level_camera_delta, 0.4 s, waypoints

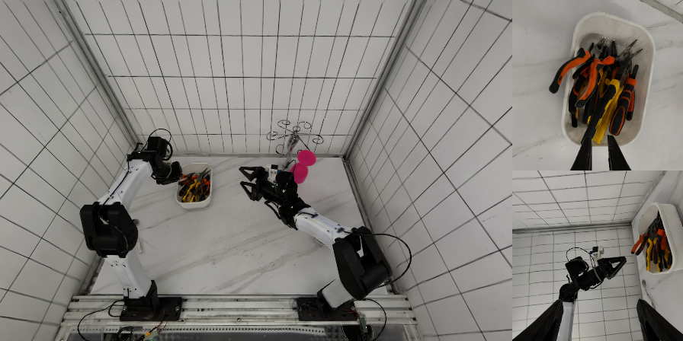R -44 624 496, -81 6 58, 0 99 -11, 74. L -332 726 571, 13 91 40, 94 -24 26, 14. Camera 899, 0 76 65, 100 0 0

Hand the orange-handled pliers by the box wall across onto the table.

R500500500500500500499 L496518531493549522565
